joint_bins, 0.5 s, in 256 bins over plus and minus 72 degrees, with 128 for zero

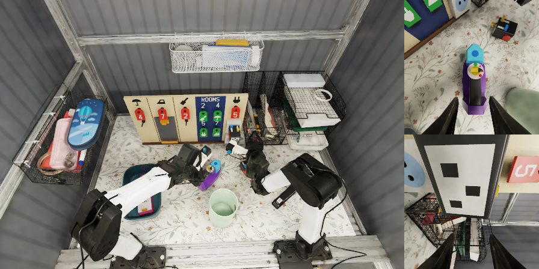R joints 30 110 36 74 42 -90, 433 -181 159, 98 -20 -2, 1 -2 100, 54. L joints -38 86 55 -24 3 6, 291 61 120, 40 -41 -82, -71 -71 1, 47. Camera -112 57 900, 61 -1 -79, -4 -100 -2

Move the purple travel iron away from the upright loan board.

128 128 128 128 128 128 152 128 128 128 129 128 128 130
